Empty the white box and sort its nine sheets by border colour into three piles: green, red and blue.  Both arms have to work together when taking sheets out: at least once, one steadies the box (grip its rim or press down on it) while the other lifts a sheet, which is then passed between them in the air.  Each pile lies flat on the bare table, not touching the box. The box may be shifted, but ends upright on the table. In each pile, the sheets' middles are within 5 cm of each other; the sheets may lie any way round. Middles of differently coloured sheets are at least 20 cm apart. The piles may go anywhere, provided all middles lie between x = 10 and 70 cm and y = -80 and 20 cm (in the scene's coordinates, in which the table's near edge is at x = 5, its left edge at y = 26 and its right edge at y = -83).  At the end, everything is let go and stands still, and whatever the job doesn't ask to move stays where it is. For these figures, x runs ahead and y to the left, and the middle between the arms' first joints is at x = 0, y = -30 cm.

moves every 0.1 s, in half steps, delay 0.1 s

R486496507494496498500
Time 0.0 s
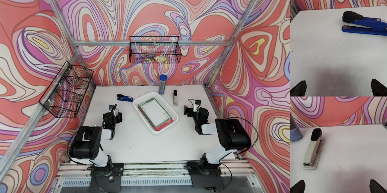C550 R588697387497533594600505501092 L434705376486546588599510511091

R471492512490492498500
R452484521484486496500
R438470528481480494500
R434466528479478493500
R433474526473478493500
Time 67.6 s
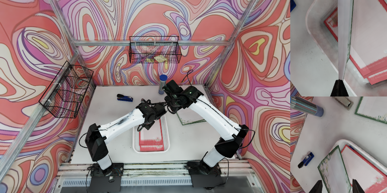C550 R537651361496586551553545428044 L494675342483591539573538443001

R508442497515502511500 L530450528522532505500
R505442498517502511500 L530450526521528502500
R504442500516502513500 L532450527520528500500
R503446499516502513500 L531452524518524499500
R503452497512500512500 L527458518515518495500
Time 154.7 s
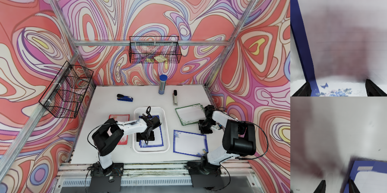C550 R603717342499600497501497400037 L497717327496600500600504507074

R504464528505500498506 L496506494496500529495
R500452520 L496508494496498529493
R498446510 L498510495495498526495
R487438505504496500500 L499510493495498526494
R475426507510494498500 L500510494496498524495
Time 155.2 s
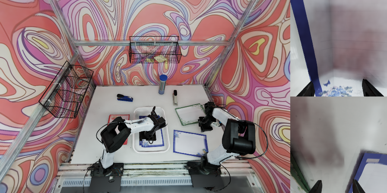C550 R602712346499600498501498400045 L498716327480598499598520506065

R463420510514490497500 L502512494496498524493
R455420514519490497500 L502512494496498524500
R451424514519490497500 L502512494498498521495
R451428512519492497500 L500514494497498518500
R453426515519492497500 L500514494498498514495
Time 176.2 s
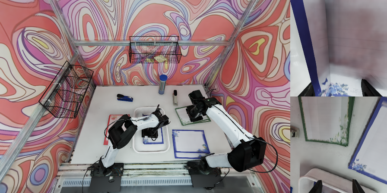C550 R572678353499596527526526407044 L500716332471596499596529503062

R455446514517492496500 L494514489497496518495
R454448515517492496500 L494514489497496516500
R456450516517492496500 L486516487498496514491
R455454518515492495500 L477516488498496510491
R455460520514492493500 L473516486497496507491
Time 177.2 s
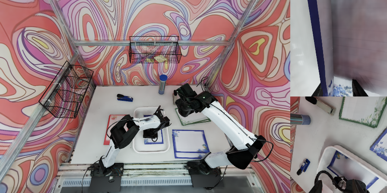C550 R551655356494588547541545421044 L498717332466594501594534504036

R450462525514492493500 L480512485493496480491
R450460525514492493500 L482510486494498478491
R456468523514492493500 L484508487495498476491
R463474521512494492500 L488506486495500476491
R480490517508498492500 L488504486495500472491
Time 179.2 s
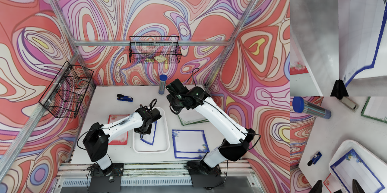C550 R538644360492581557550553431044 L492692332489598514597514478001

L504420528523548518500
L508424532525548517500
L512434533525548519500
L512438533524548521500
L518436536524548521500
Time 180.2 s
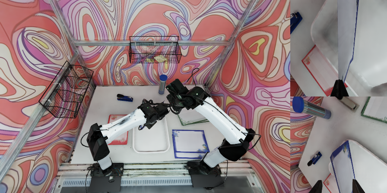C550 R538644360492581557550553431044 L497673345484588545566544439001

L520452519516528503500
L518452519514524502500
L516458513512516498500
L517458511512514497500
L517462511512514497500
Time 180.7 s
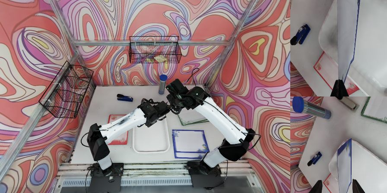C550 R538644360492581557550553431044 L498670348484585551554550432001

L517462511512516497500
L519458512512516497500
L517460511513512495500
L515462506512508492500
L514468504510506491500
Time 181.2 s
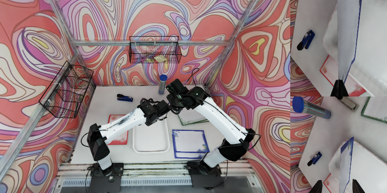C550 R538644360492581557550553431044 L499668350486583555547554430001

L513470501508504491500
L511470500507502490500
L509472499507502490500
L509472499507502490500
L505476498506502492500
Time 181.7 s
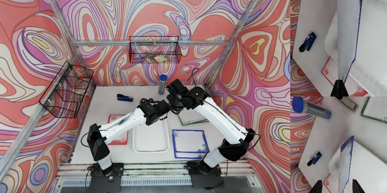C550 R538645360492582557550553431044 L500667350487582556546555430001

L503478499505500493500
L500484500
L500492500
hold
hold
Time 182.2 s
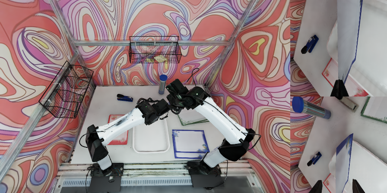C550 R538645360492582557550553431044 L501664350490581558547555431001

L498504499
L498504499
L498504499
L498504499
L498504499
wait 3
R497516516 L498504499497500501490
R493534532
R491548542
R486550548
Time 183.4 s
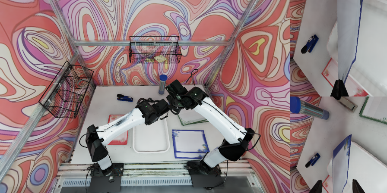C550 R539648361494582557550552430044 L501664350490581558547555432001

R481534540501498503488
R479518530502496505488
R481506520502496505462
R486500513502496505468
R489502511501496503487
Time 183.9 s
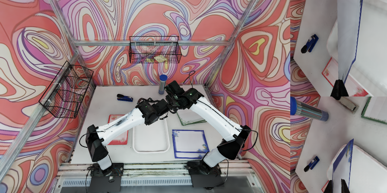C550 R538653366494582557549552430007 L500664350490581558547555431001

R492504508
R493504506
R493504506
R493504506
R494504504
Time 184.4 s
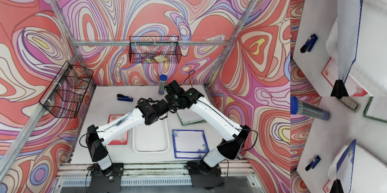C550 R537653366493582557549553431001 L500664350490581557548555431001

R497502503 L504498500500502500530
L505496498501502498530
L494478478501502498540
R501494498 L484460456501500498521
R502492496 L480458455501500498511
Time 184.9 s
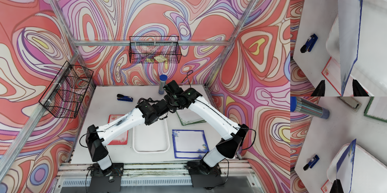C550 R536655367493582556551552431001 L500664349489581557546555430044

R514494487498506504500 L459466459503496497511
R527498477496510505500 L439482465503494497511
R544502462492514508500 L423502465502494501506
R561506448488518508500 L421510467
R569504440485520509500 L426510471503494499500
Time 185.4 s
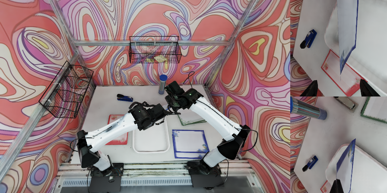C550 R539655365494583555548551429001 L493661340491582557545554429060

R568506437485520511500 L428510474503494499500
R566512437483520510500 L450506485503496499500
R567518435483520510500 L472502495
R565516434481520509500 L488500502
R565518434481520509500 L490502502
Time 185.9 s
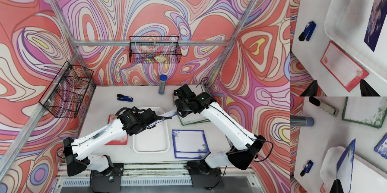C550 R552657356495587549537547420001 L484662336491581557546554430060

R563516433481520509500 L490502502
R563520433481520509500 L490502502
R561520432481520509500 L491502501
R561520432481520509500 L494500500
R561520432478520510500 L496498500
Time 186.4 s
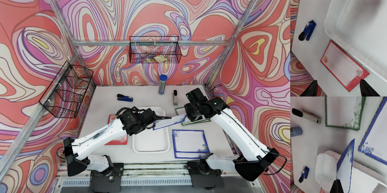C550 R564659346496591542525541412001 L483663336491582557546554430060

R560520430478518510500 L496496500
R558524429479516509500 L496496500
R556528428481514505500
R554530429482508501500
R552534433486506498500
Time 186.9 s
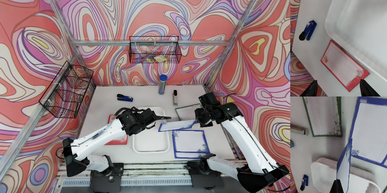C550 R577662337496594534510535407001 L483662336491581558547555430060

R551536435487504495500
R551538435488502493500
R552536437488502493500
R554538438489502491500
R552538437489502491500
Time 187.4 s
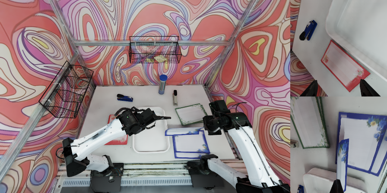C550 R588667327501595530504530405001 L483662336491581558546555431060

R550538439488500493500
R550536439488498493500
R547538440488498493500
R537540448482494497500
R529540458478492500500
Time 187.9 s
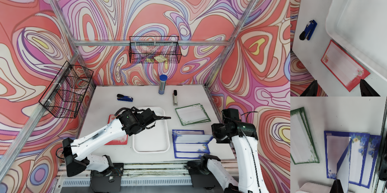C550 R600673317509596526498526403001 L483662336491581558547555431060

R512542477470490509500
R502548490461490516500
R492552508460492518500
R491552516464494518500
R491546527480498511500
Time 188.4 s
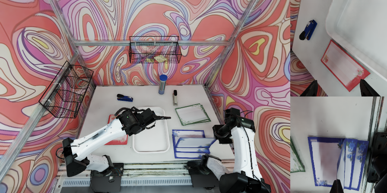C550 R604681317503600506500506400001 L483662336490581558547555431060

R490538528491500507500
R488532528
R491522516
R491522511497504503500
R492522508497504503500
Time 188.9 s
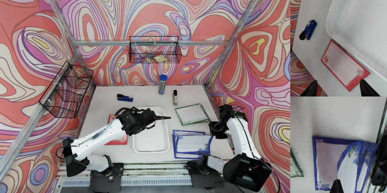C550 R604687324501600501503501400001 L483662336490581558547555431060

R491524507495504502500
R491522505494504504500
R492520503497504503500
R492520503497504503500
R490520502497504503500
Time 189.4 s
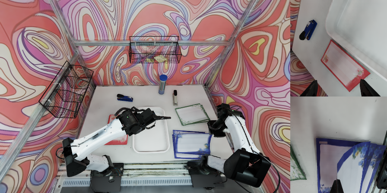C550 R604690327501600501503501400001 L483662336490581558547555431060

R490516498494504504500
R490512493494504504500
R491510490494504504500
R490508487494504504500
R490508487494504504500
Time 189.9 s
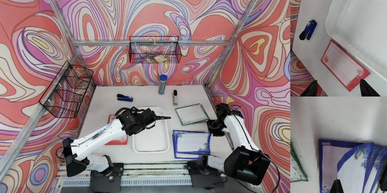C550 R604692329501600502503502400001 L483662336490581558547555431060

R491508485494504504500
R490506487494504504500
R492504488
R495502491
R497502492
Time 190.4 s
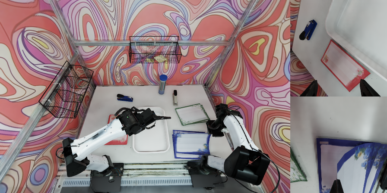C550 R604692328499600500501500400001 L483662336490581558547555431060

R498500495
hold
hold
hold
hold
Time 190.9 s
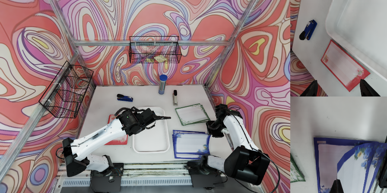C550 R603693327499600499500499400001 L483662336490581558547555431060

hold
R502518516
R502538531
R501558544
R503564554
R505562554508502497500
R507560555510502496500
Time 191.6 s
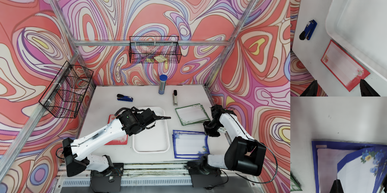C550 R602702330498600494502494400001 L483662336490581558547555431060

R508558549510502496500
R507554544512502497500
R507546535510502496500
R507540529510500496500
R507532525510500498500
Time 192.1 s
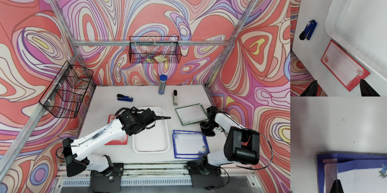C550 R602713335498600495501495400001 L483662336490581558547555431060

R507528520508500497500
R506526522507500499514
R505528524505500498510
R505524528505500498516
R505510530507500499508
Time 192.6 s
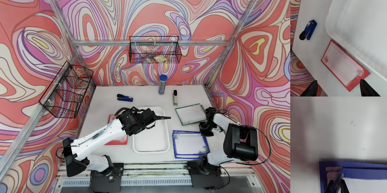C550 R603717337499600496501496400014 L483662336490581558547555431060

R504502532507502499515
R505498535505502498510
R504484532505500498507
R504468526
R499464508
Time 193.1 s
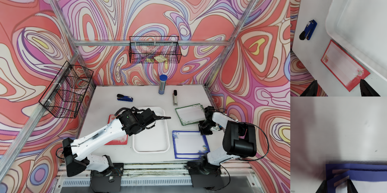C550 R603717340499600497501497400030 L483662336490581558547555431060

R492462494
R480468474
R471474460
R465486444
R464494441
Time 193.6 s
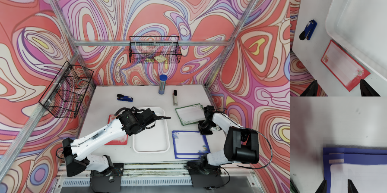C550 R599713337499600499503499400031 L483662336490581558547555431060

R477496462
R482496471501506498496
R485496474503506499500
R488496477
R495504487
